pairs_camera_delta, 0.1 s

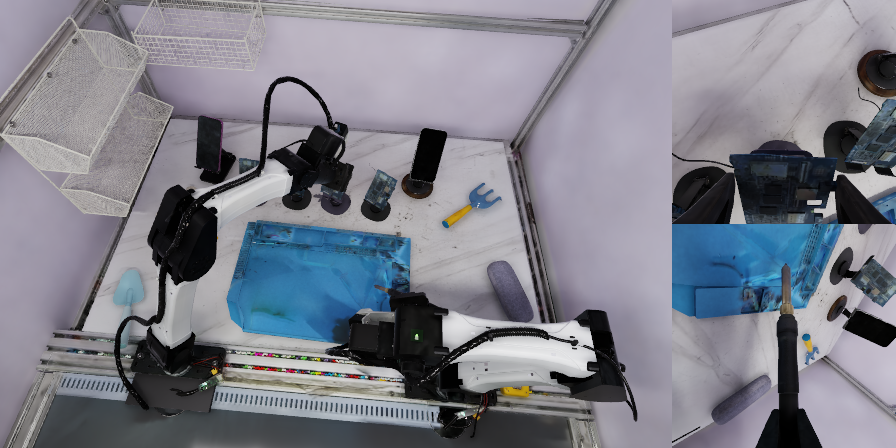R 152 156 737, 19 -24 95, -22 -96 -20, 11. L 3 -135 941, 34 -13 93, 88 39 -27, 62. Camera 889, 3 -50 -86

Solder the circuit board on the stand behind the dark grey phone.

R: grip=-11 | L: position x=+9 y=-9 z=+19 rotation rx=+1.9 ry=+1.4 rz=-0.2 grip=-5
